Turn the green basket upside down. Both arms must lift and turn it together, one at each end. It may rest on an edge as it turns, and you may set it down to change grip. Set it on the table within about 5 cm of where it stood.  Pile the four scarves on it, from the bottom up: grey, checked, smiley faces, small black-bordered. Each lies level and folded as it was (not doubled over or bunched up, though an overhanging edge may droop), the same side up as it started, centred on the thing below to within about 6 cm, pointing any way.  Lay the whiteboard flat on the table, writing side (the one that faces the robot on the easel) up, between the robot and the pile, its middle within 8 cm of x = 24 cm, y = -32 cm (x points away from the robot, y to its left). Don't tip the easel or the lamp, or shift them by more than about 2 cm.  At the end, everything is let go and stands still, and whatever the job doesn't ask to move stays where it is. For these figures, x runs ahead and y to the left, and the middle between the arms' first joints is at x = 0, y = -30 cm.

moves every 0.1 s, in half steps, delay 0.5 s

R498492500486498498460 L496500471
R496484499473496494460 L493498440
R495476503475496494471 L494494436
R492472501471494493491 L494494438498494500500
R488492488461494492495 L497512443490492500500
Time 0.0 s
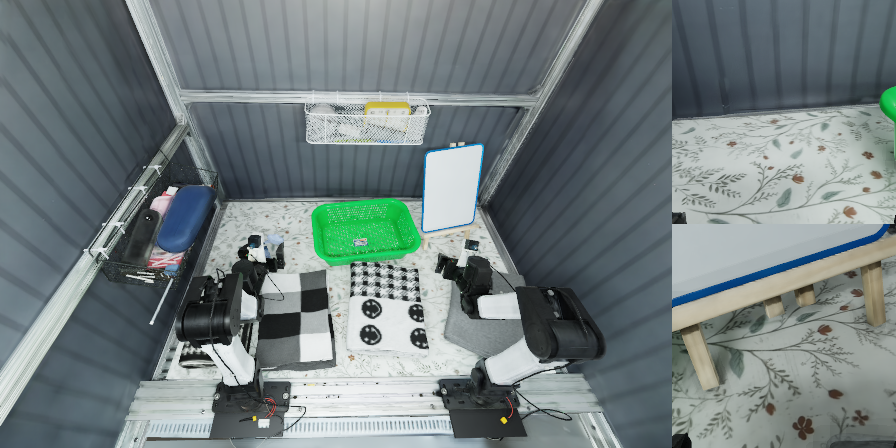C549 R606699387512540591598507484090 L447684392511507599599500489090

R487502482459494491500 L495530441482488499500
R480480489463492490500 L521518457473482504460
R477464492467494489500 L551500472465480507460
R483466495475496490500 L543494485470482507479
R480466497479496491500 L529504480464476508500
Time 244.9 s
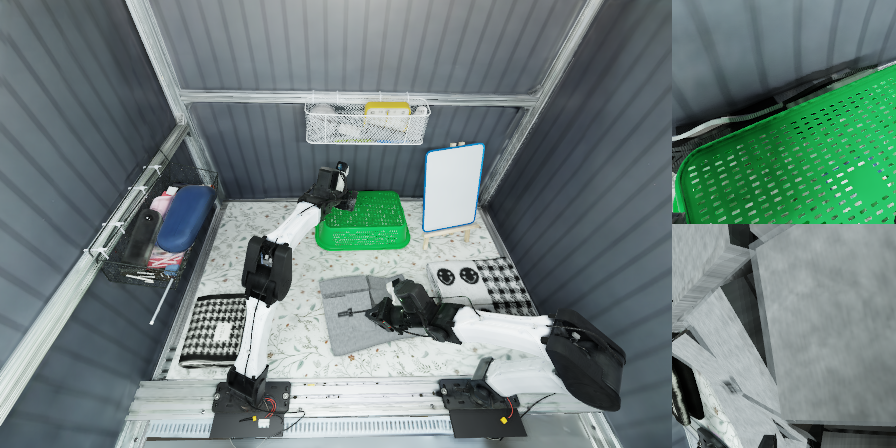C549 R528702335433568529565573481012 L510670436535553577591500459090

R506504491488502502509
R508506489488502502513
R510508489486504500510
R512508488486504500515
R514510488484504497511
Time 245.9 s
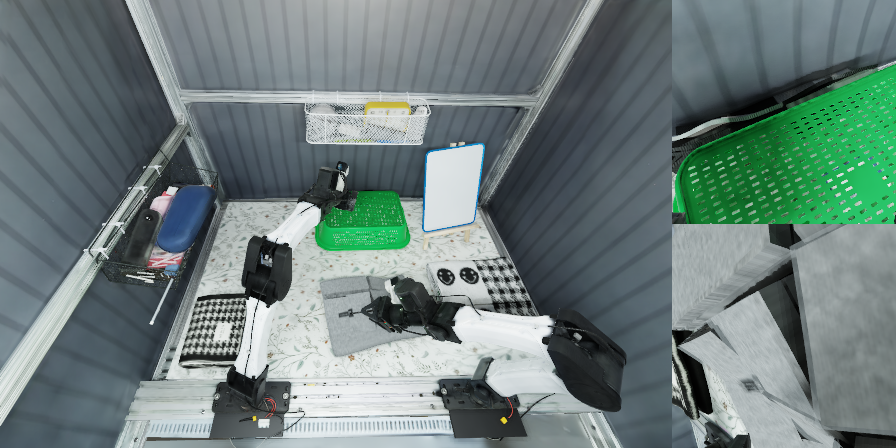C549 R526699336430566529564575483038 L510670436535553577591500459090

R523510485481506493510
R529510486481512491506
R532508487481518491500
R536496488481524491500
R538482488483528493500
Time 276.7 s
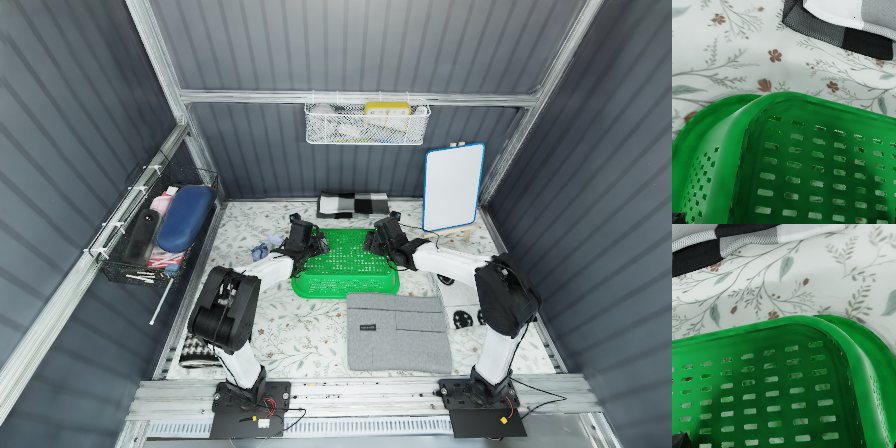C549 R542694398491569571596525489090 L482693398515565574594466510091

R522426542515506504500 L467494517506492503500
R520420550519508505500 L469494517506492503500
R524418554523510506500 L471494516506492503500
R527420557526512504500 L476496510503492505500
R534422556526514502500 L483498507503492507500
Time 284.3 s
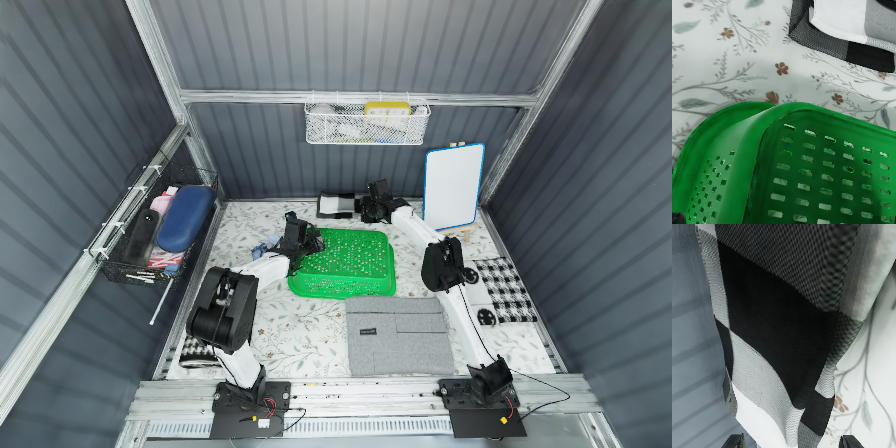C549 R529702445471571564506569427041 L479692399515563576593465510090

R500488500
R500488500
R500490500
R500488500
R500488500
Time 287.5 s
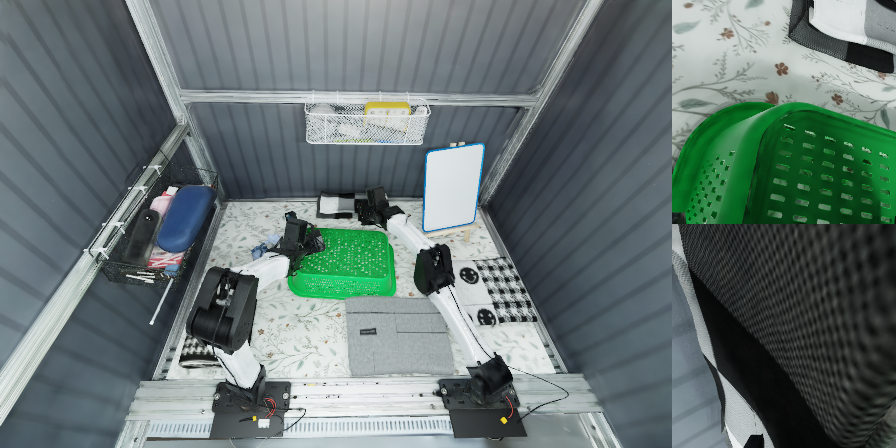C549 R528712454469564570505575434024 L479692400515563576593465510090

R505522495
R505522495
R505522495
R505520495
R505520495
R505520495
R505518495
R505518495
R505518495
R505518495
R505518495
R505516495
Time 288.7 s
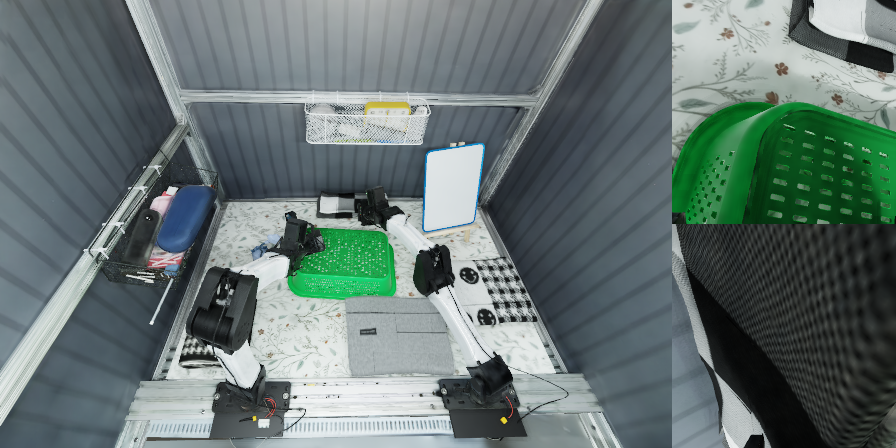C549 R528712454469564570505575434024 L479692400515563576593465510090

R505516495
R505516495
R503516494
R505514495
R505514497
R503514494
R503514494
R503514494
R505514495
R504514499498500500500
R504512503
R504514501498500500492
R504514499498500500492
R505512497498500500487
R505506497496500499489
R505502497496500499492
R505498497
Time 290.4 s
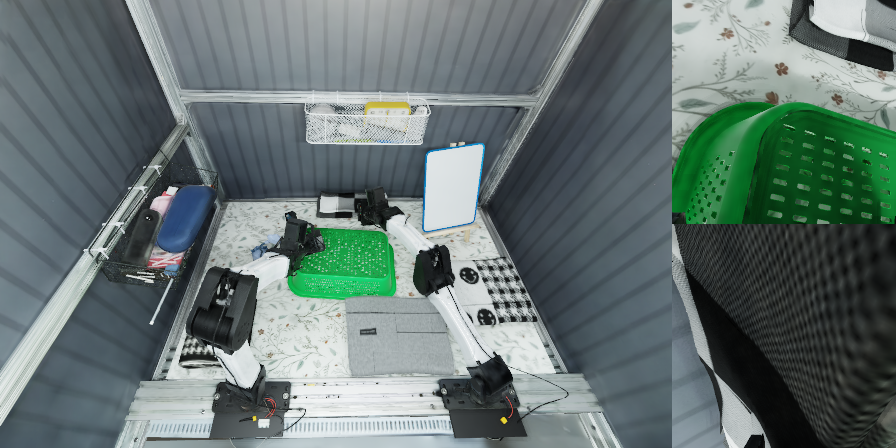C549 R528713455469563571505576435020 L479692400515563576593465510090

R505498497
R503498496
R503496496
R503494496
R503494496
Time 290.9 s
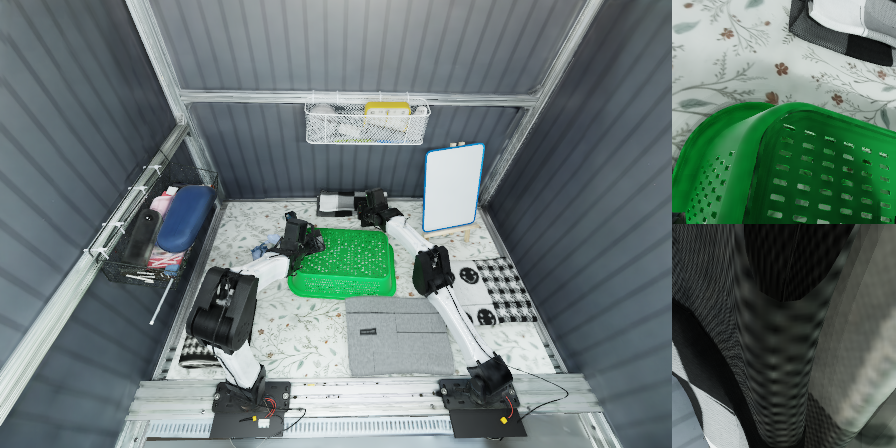C549 R528714455469563571505576435000 L479692400515563576593465510090

R503494496
R503494496
R502496498
R502494498
R500496498
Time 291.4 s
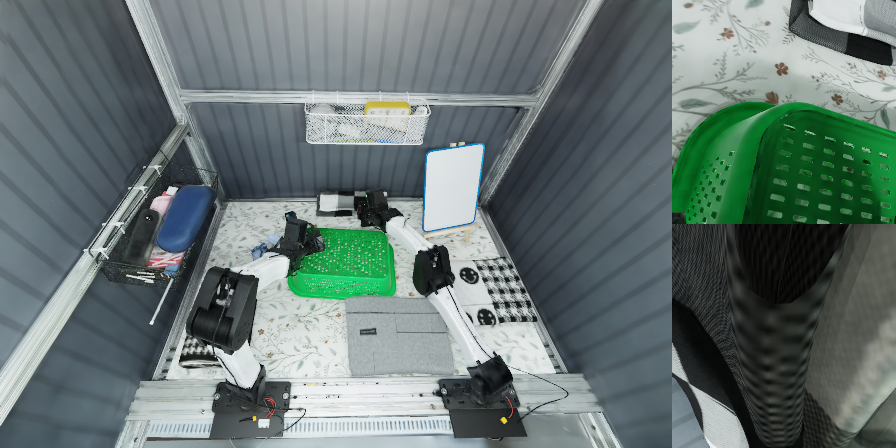C549 R528714455469563572505576435000 L479692400515563576593465510090

R500496500
R500496502
R498494502
R498496502
R498496502
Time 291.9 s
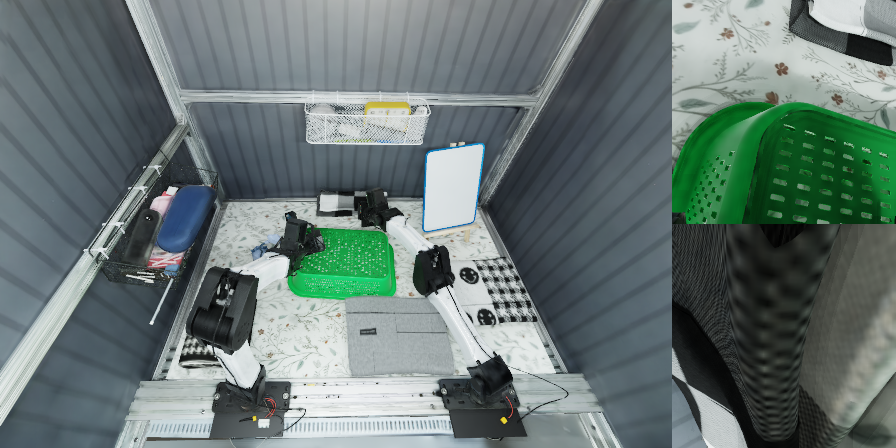C549 R528714454470564571505575434000 L479692400515563576593465510090

R498496502
R498496502
hold
hold
hold
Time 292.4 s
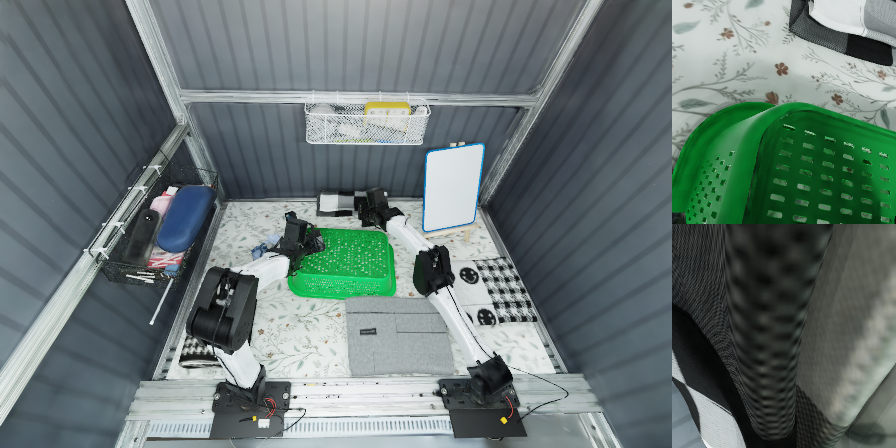C549 R528715454470564570505575434000 L479692400515563576593465510090

hold
R501490494506492487500
R506482491510484473500
R506468485516478460500
R507456479518474452500
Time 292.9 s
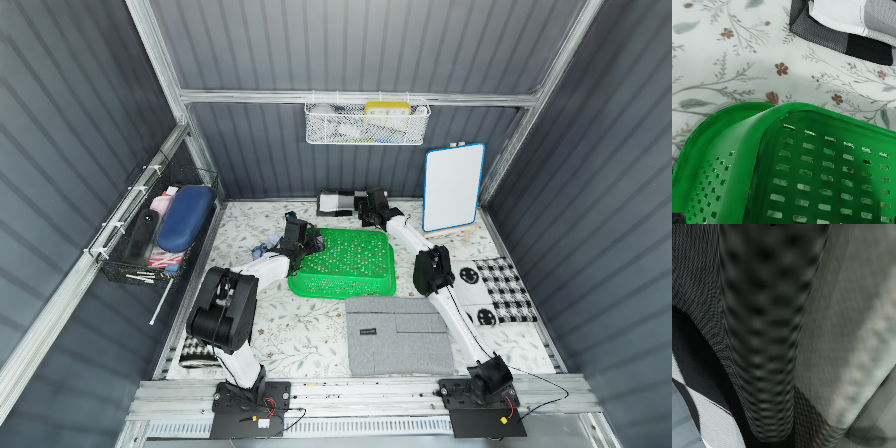C549 R528715454470564570505575434000 L479692400515563576593465510090

R511442482520472449540
R510428485523470447540
R511424492523468445525
R511432494523466445500
R505422507527464448500
R504422513528464450500
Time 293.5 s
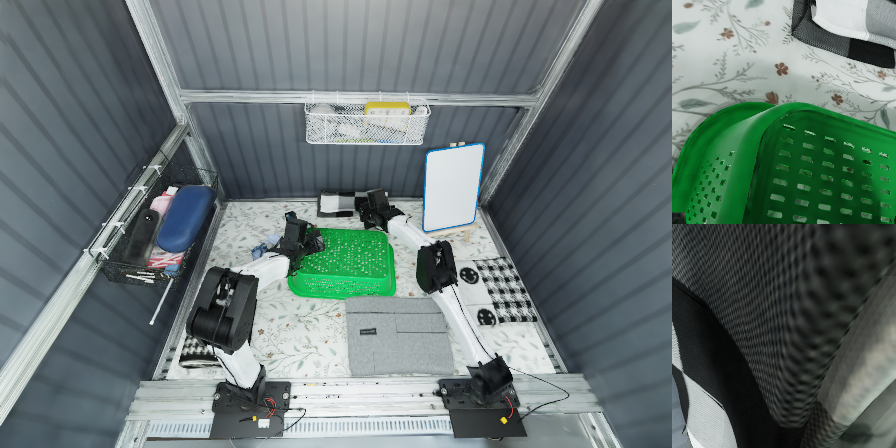C549 R530714453472565571523576439007 L479692400515563576593465510090

R503422519530464450500
R500420524532462452500
R499420530535462455500
R496418538537462457500
R491418541539460458500
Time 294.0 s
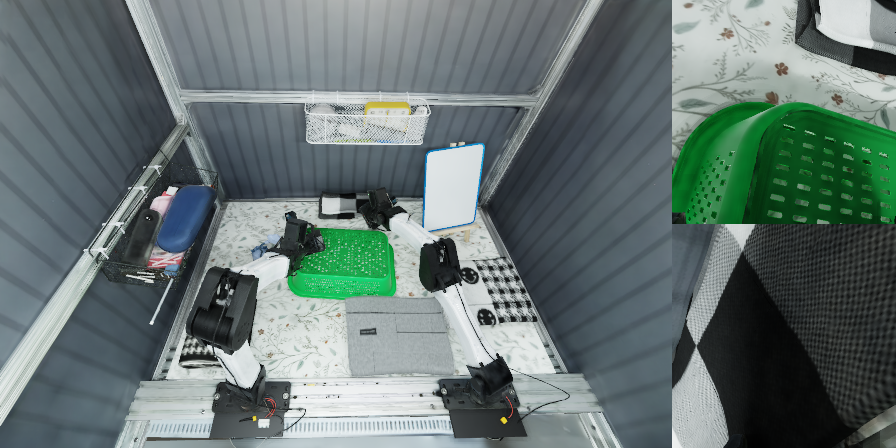C549 R534713450479569569556567451039 L479692400515563576593465510090

R487416543541460458500
R486416540541460458500
R489414545543460458500
R489412547545462461500
R490412551545462461500
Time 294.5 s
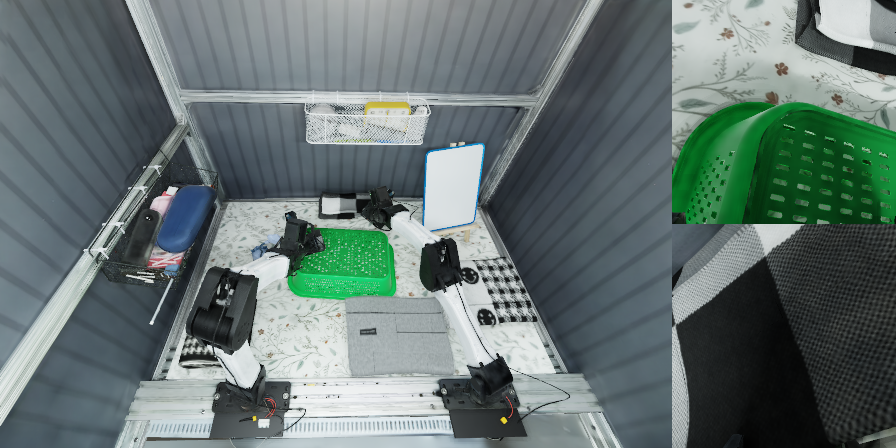C549 R538714450484572568582547469039 L479692400515563576593465510090

R494410554547462461500
R493410556547462461500
R494410552545470469500
R494408552542478478500
R490406549540486490500
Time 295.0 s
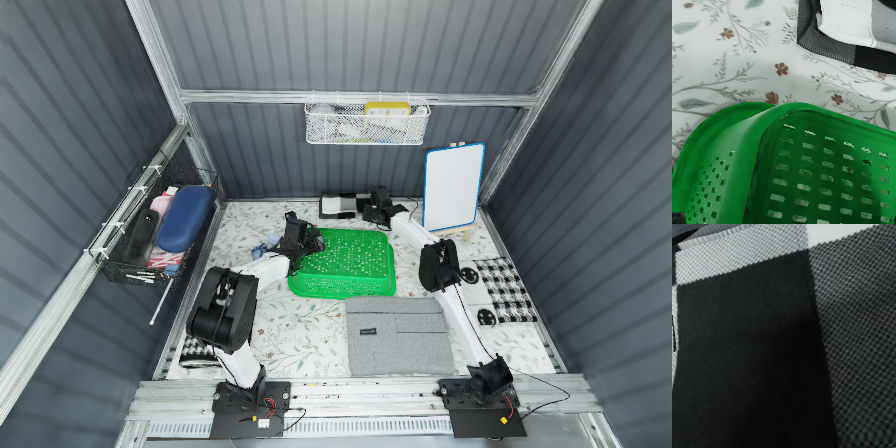C549 R540714450486572568597524494039 L479692400515563576593465510090

R486404548538492500500
R485404546538496506500
R485404546535498508500
R485404544535498508500
R483404544535498510500
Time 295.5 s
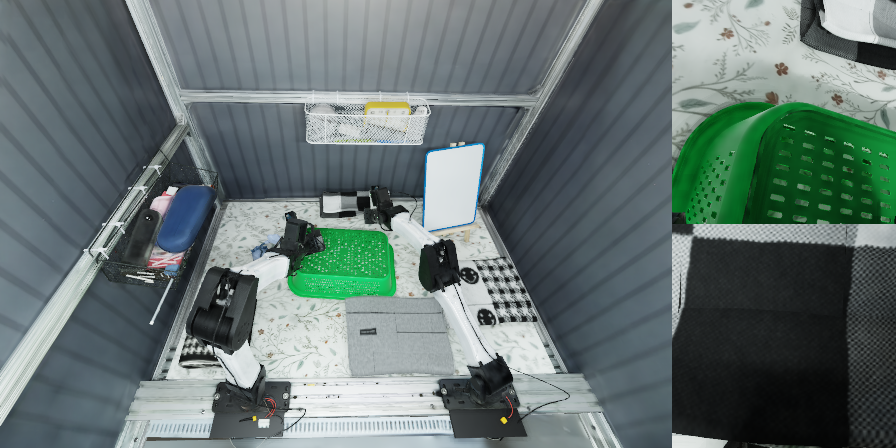C549 R541716452488571569599500516039 L479692400515563576593465510090

R483406544535498510500
R484410540533500511500
R483418532527500510500
R484428524523500510500
R485438516517498507500
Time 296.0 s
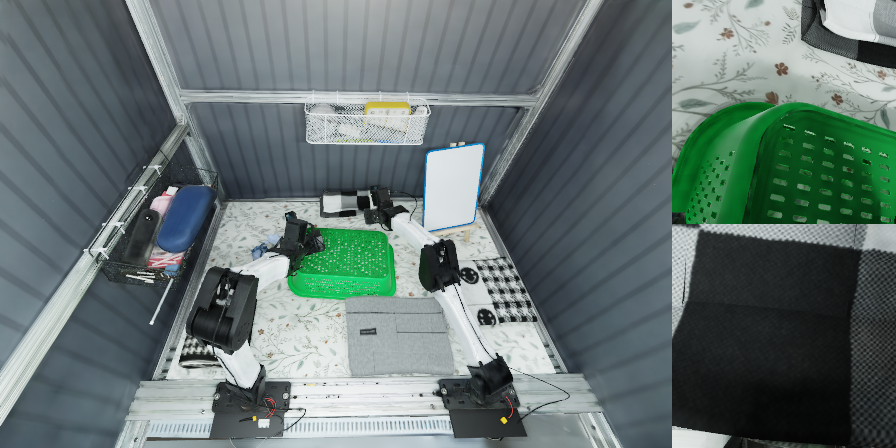C549 R542715453488570570598498518039 L479692400515563576593465510090

R487452508511498506500
R489464502506498503500
R492476499
R494490499
R499502496
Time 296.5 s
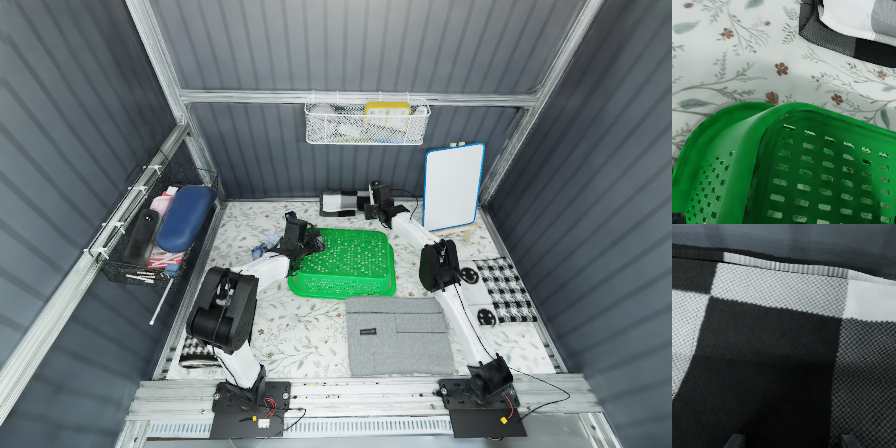C549 R541710457487562577598498517039 L479692400515563576593465510090

R499508496
R501512494
R501512494
R501512496
R499510496
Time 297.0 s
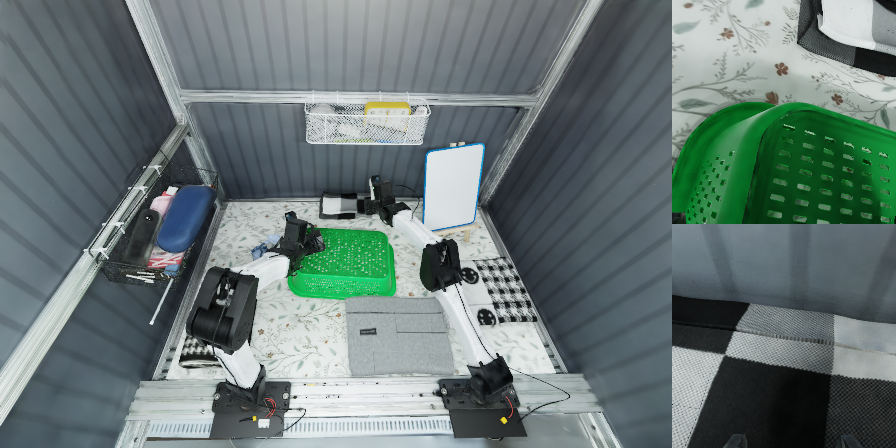C549 R541704459486558580598500517039 L479692400515563576593465510090

R498508498
R500506500
hold
hold
R498504500
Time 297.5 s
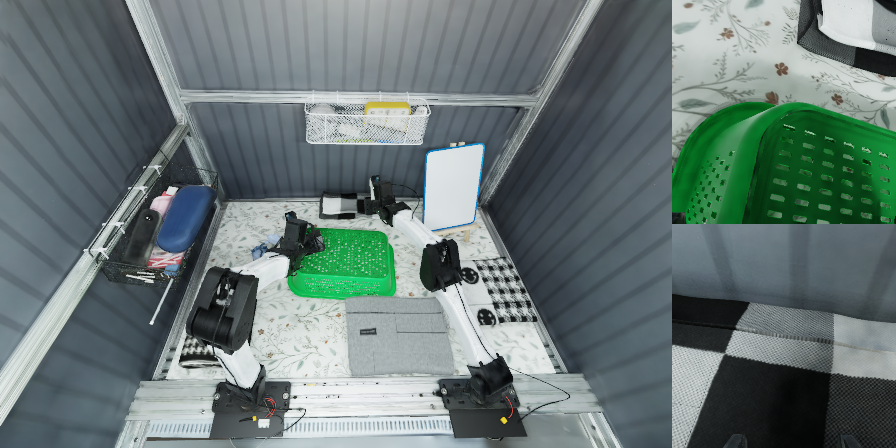C549 R541704458486559580598499517039 L479692400515563576593465510090

R500506500
R500506500
R502506500
R502512500
R504516501502500502500
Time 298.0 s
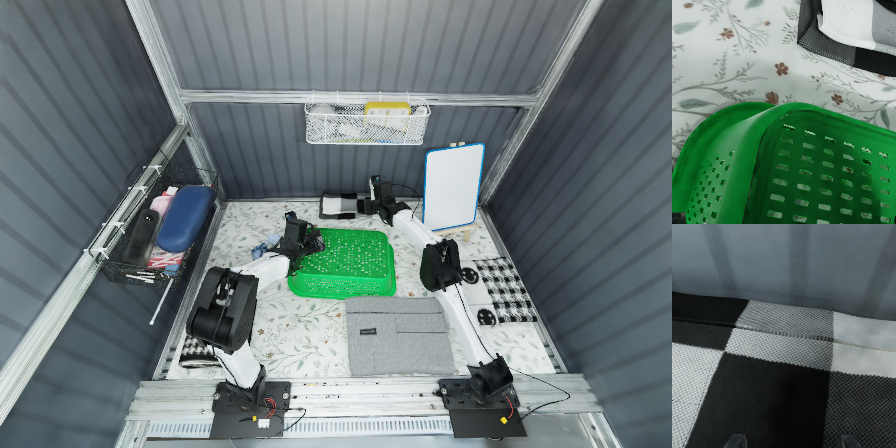C549 R541704458486559580598499517039 L479692400515563576593465510090

R507530497500500502500
R509540491496498501500
R509526493
R510508500502500502500
R510506502
R508514501
R506522499
R509528497
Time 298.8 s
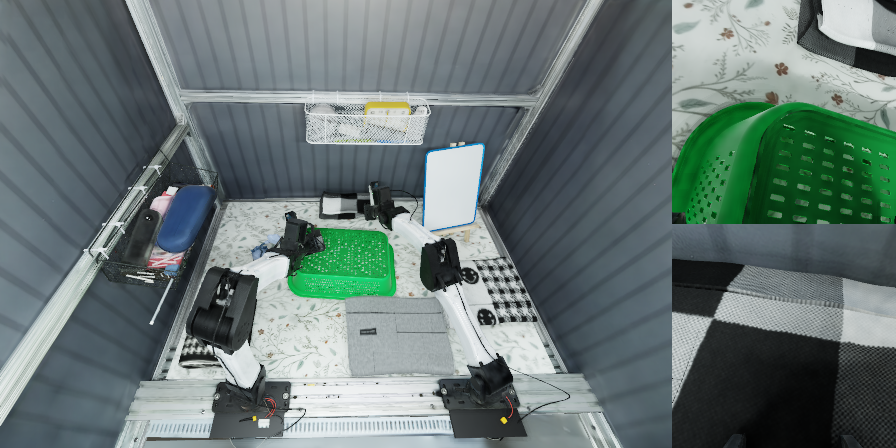C549 R541712456486562577598499518039 L479692400515563576593465510090

R509528493496502497500
R509528491492502497500
R516526488492502497500
R523524485492502499500
R531526481490502496500
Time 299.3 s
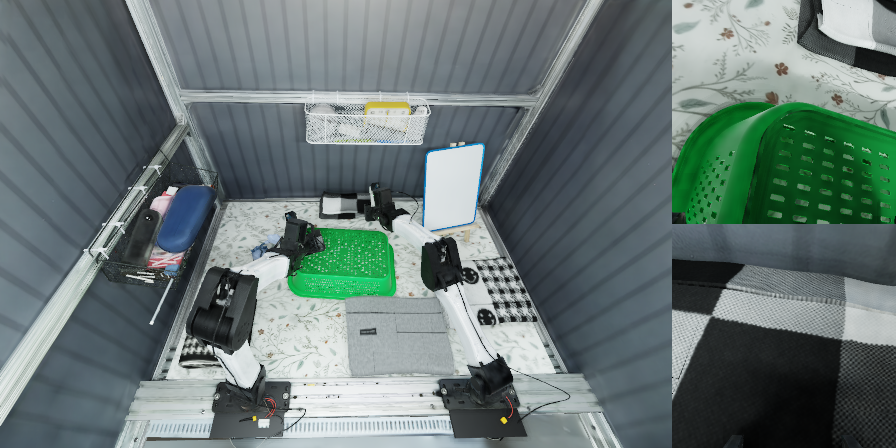C549 R541712457485560578598500519039 L479692400515563576593465510090

R538526476490502496500
R543528474488504496500
R543528474488504496500
R542528476488504496500
R541526474488504496500
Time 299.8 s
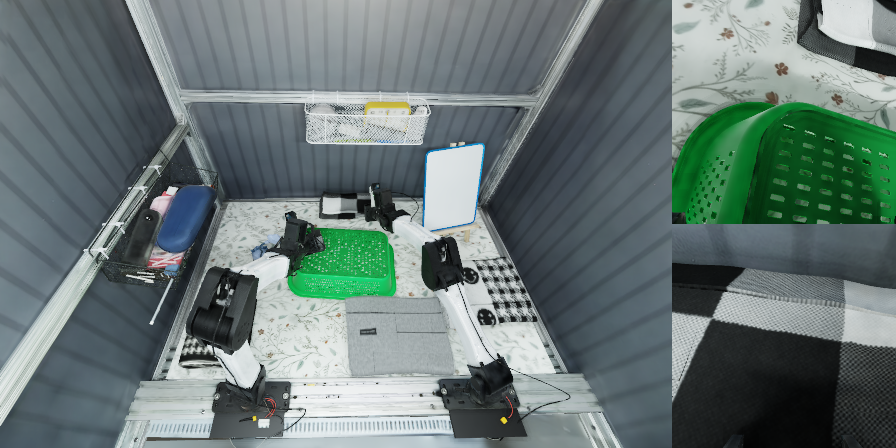C549 R542712457484559579598501519039 L479692400515563576593465510090

R543526474488502496500
R543526472488502496500
R543528472491502494500
R541526472491504494500
R532526479490504496500
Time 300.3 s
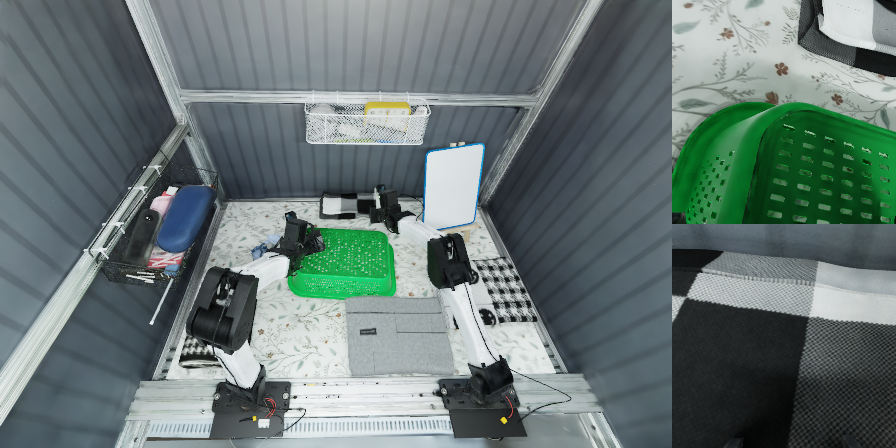C549 R547712454485561578598501517039 L479692400515563576593465510090

R527518482492502497500
R527514482494502497500
R529516480492502497500
R525514484494502497500
R525516484492502497500
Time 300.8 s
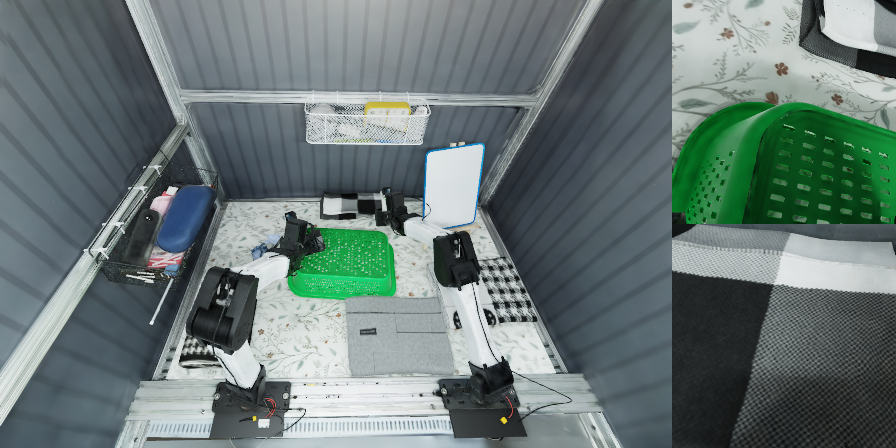C549 R552714450487564576599501517039 L479692400515563576593465510090

R527516480492504497500
R529516480492504497500
R527516482492504497500
R522516487494504497500
R518516489494502497500
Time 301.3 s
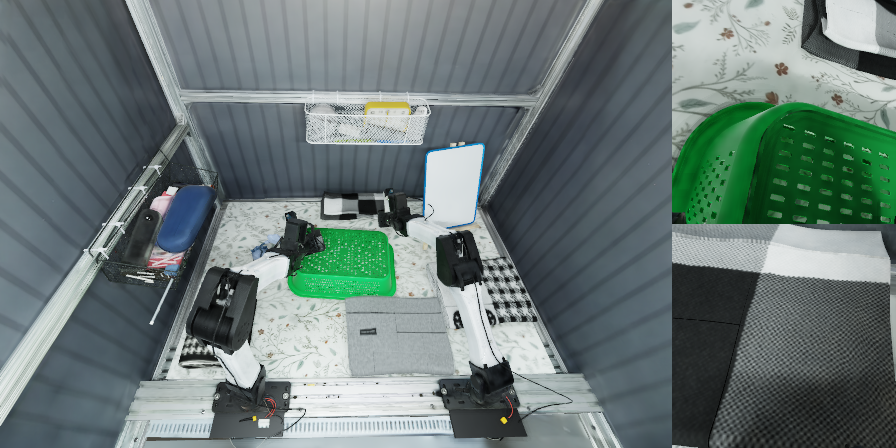C549 R554714449487564575599501516039 L479692400515563576593465510090

R516516488494502497500
R516516488494502497500
R516514488494502497500
R516514488494502497500
R512514490494502497500
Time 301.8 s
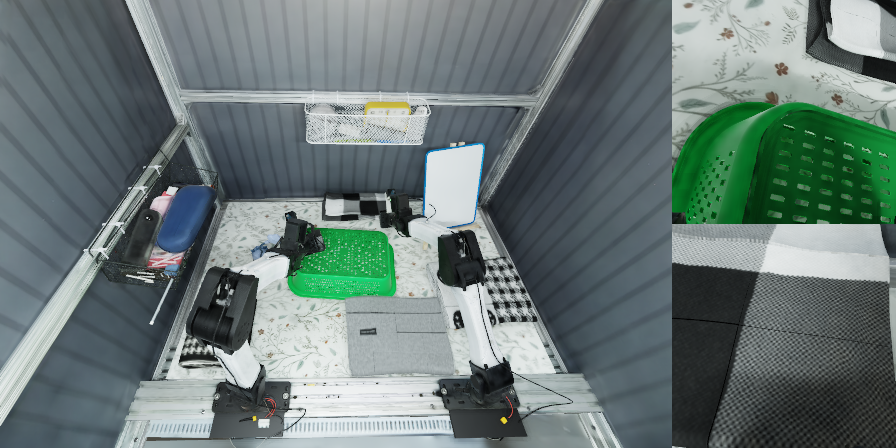C549 R556714448487565575599501516039 L479692400515563576593465510090

R509514493
R505514495
R505512495
R505512495
R505512495
R505512495
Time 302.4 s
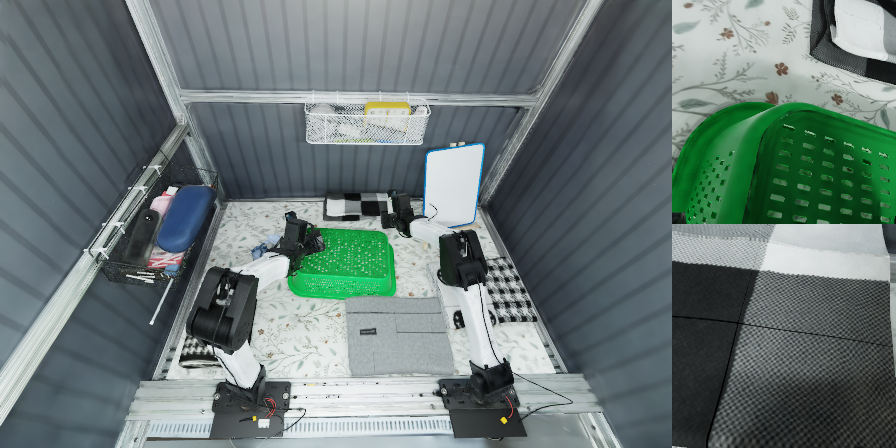C549 R557714447488565575599501516039 L479692400515563576593465510090

R503512494
R503512494
R505512495
R503510494
R503510496
R503510496
R503510496
R503510496
R503508496
R503508496
R503508496
R503508496
R501508496
R501508496
R501508496
R501508496
R500506498
R500506498
R500506498
R500506498
R500504498
R500504498
R500504498
R500504500
R500504500
R500504500
R498494498
R497482495500498500500
R493470495502496500500
R488458496502494500500
R466458509504494503500
R446460522506492503500
R425460537510490504500
R411460553517490507500
R394458556521488509500
R382454554524484512500
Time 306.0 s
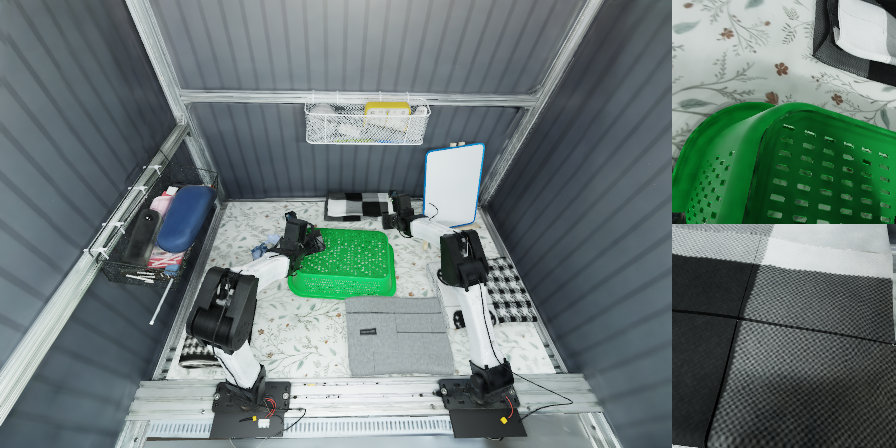C549 R559714446490568573599499515039 L479692400515563576593465510090

R394462544524486514500
R407470536524486516500
R423478528522488516500
R429486525520488517500
R432494522518488517500
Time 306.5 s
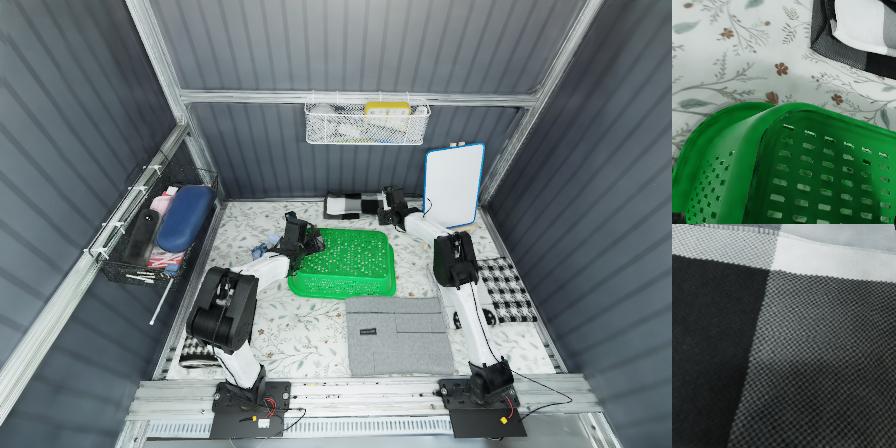C549 R554714451493570571599495515039 L479692400515563576593465510090

R434502520516488517500
R437508516514488514500
R437516512512488514500
R440516509508488513500
R442516507506490513500
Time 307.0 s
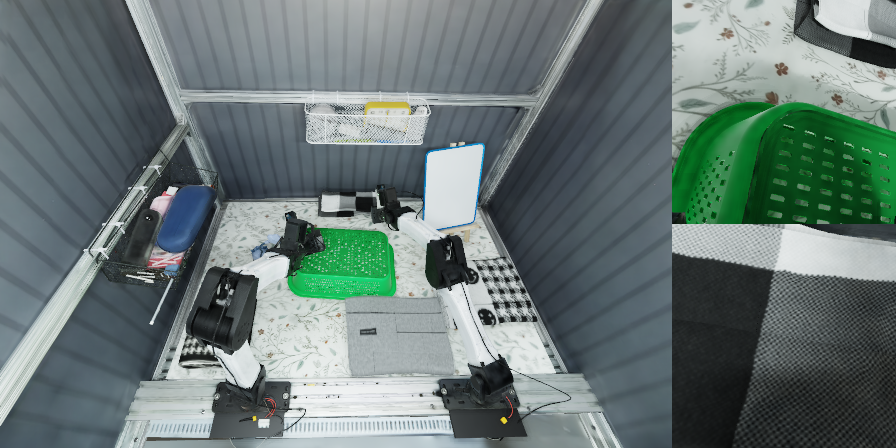C549 R549714454492568573599494516039 L479692400515563576593465510090

R451514502506490513500
R458512497506490513500
R468512495504490513500
R476514488500490510500
R484514485496490510500
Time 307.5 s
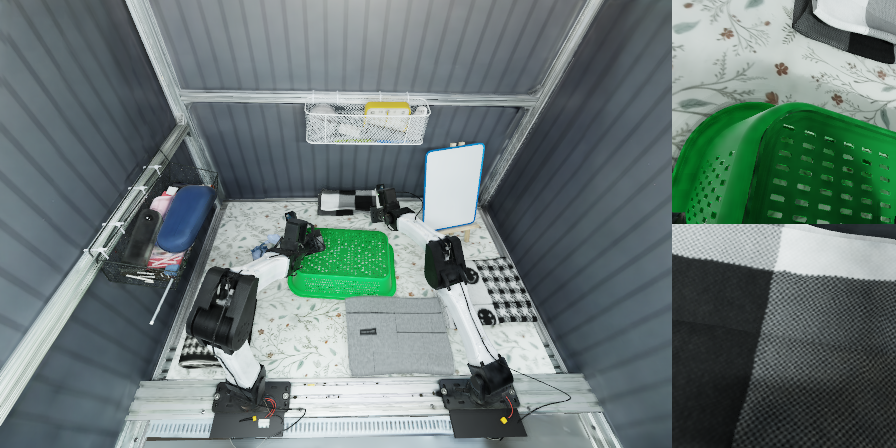C549 R549715456492565575599495515039 L479692400515563576593465510090

R488512484496490510500
R493514481493490509500
R499514480493492507500
R497514483493492507500
R501514484493494505500
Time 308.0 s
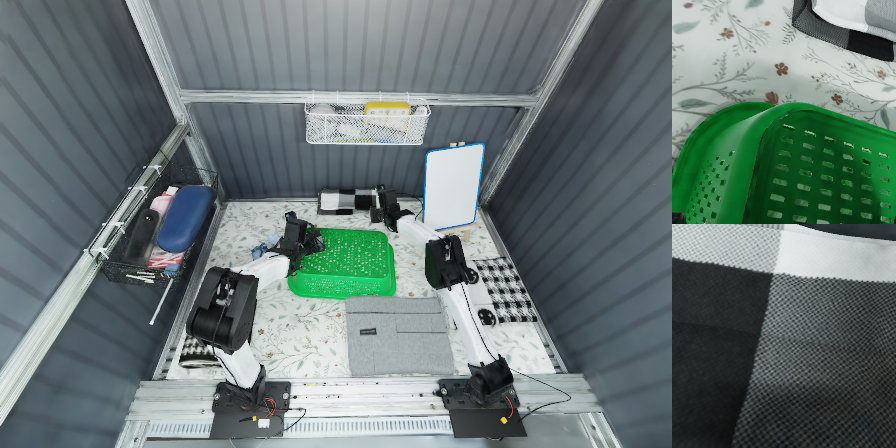C549 R549715456491562578599495515039 L479692400515563576593465510090

R502514486493494505500
R506514487491494505500
R504514490493496503500
R505506493495496503500
R509508491
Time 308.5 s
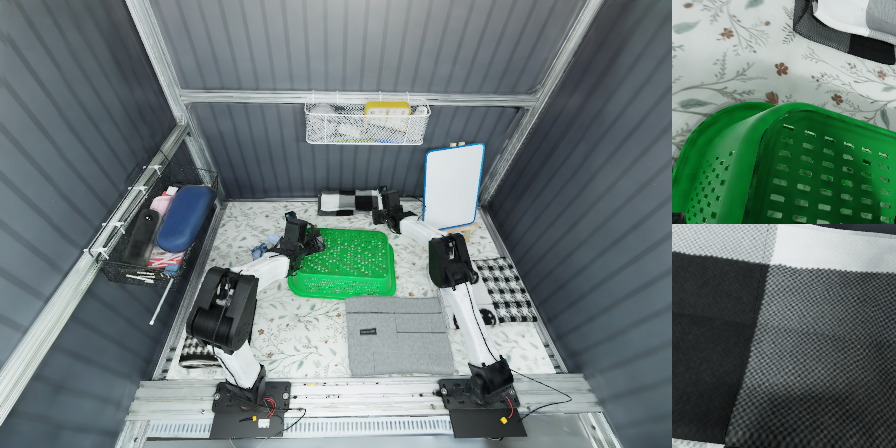C549 R550715454488563577599498517039 L479692400515563576593465510090

R512508490
R507508493
R501506494
R499506496
R499506496
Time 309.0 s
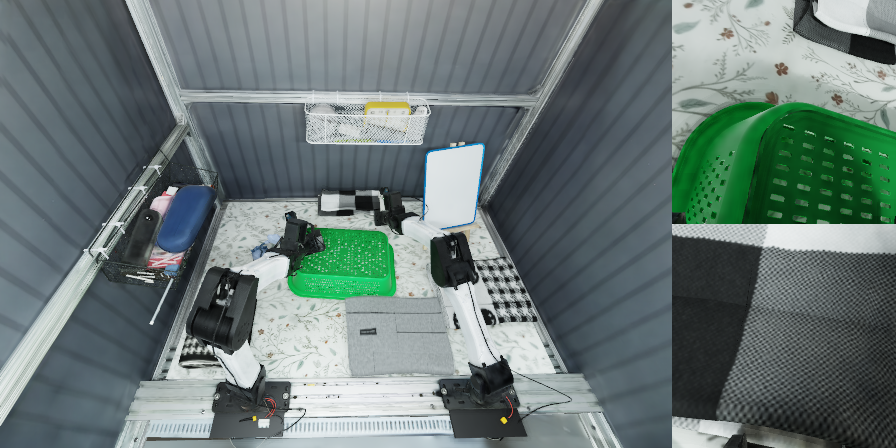C549 R551716452487565575598500517039 L479692400515563576593465510090

R499508496
R499506496
R497506495
R497506495
R496506497
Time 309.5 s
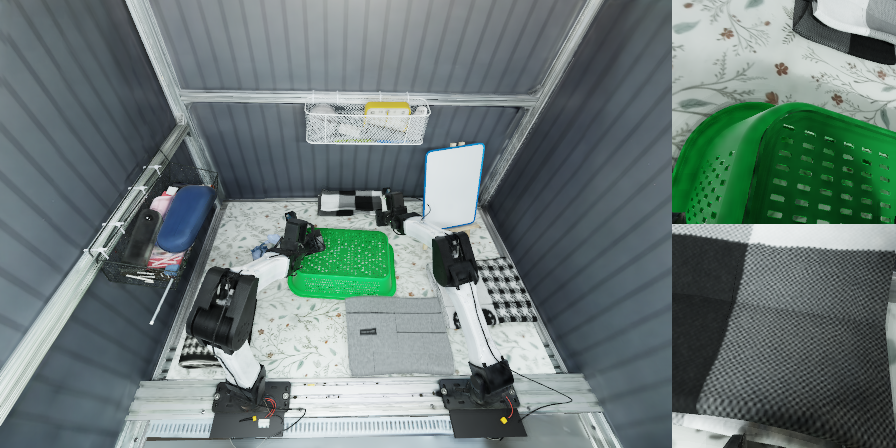C549 R553716452487565575599500517039 L479692400515563576593465510090

R498506498
R496506497
R498506498
R496506497
R499500496496502499500
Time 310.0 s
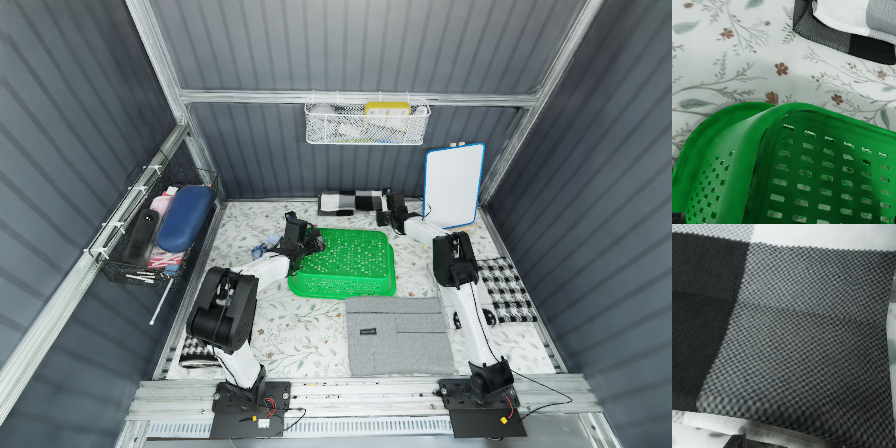C549 R553716452486565575598500518039 L479692400515563576593465510090

R499496492
R499492484
R498488477
R497488469496502499500
R493488468
R489488468498502500500
R487486468
R487488468500504502500
R488488464498504502500
R486486463493508503500
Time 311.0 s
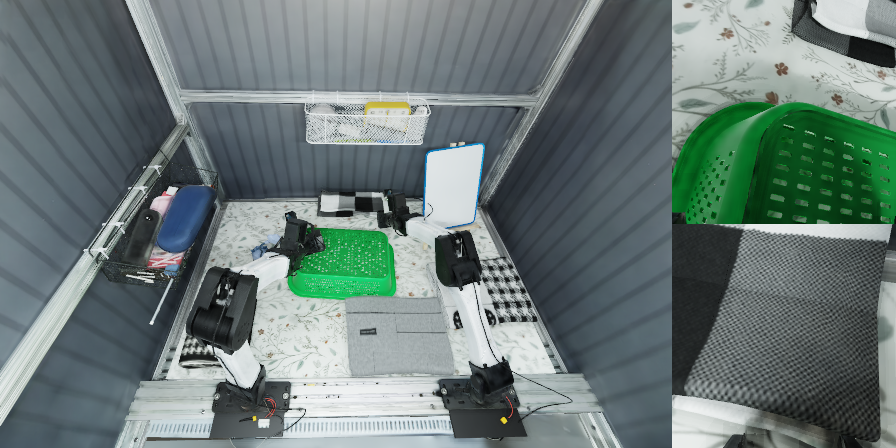C549 R554716447487568572598500518039 L479692400515563576593465510090

R484482461489510506500
R484466463486514510500
R483450467483516516500
R481430477487518518500
R479410491493518521500
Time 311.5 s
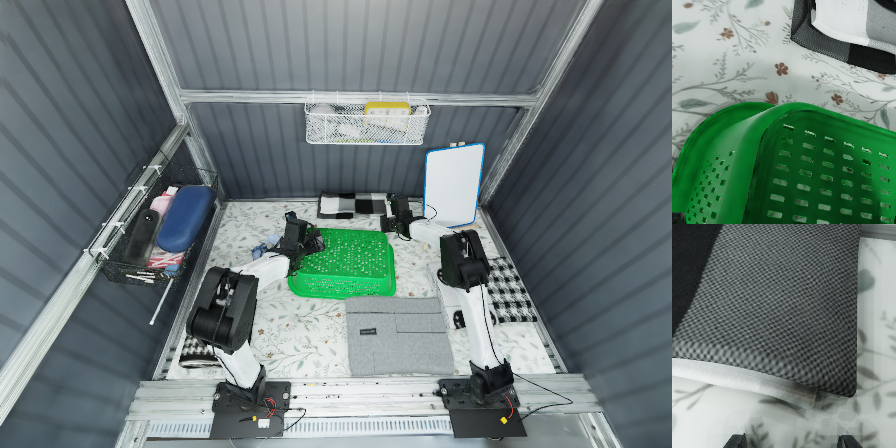C549 R557716441489571570599500516039 L479692400515563576593465510090

R475396506503516521500
R470380524515514521500
R468380535523508520500
R464380547531504519500
R461380555536502518500
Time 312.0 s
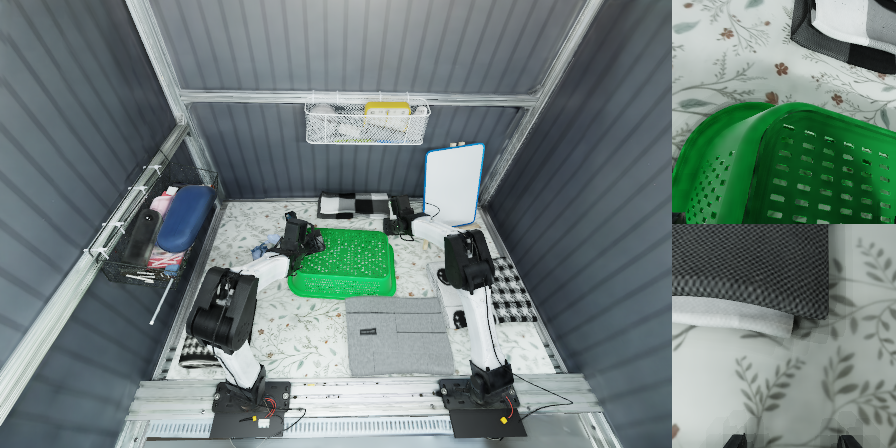C549 R560716433494581559600503506039 L479692400515563576593465510090

R460380559540500516500
R462380561540500516500
R462380561540500516500
R462384561540500514500
R468402552535500512500
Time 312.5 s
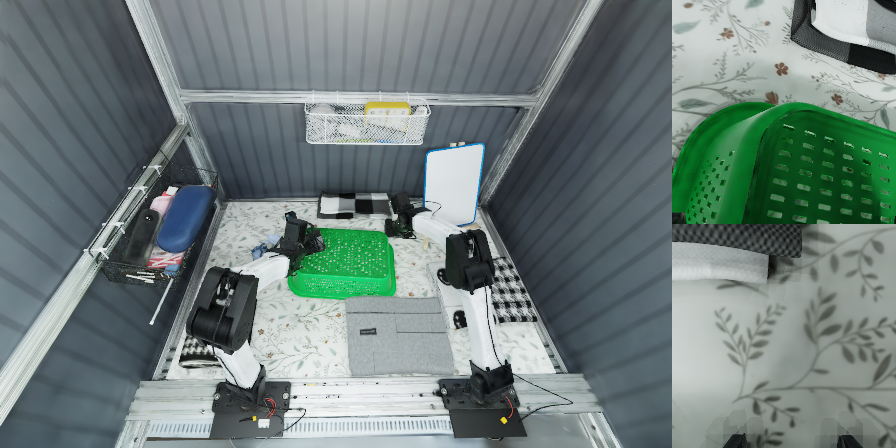C549 R561716427496588548600505498039 L479692400515563576593465510090

R473434540527498508500
R484474526517500505500
R494504515508500501500
R501514508
R502518502
